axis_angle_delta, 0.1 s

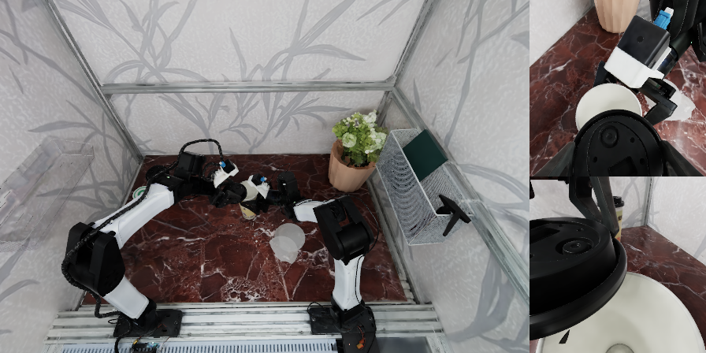R 401 -1 141, 30 91 -27, 95 -32 0, 80. L 372 42 217, 30 -75 -59, -92 -39 3, 74. Camera -124 -66 894, 63 0 -77, -2 -100 -1

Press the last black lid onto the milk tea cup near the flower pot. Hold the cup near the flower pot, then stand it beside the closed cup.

right gripper: 7.8
left position: 1.6 -1.6 0.3; rotation: 0.01 -0.38 0.93 2.5; gripper: 7.3
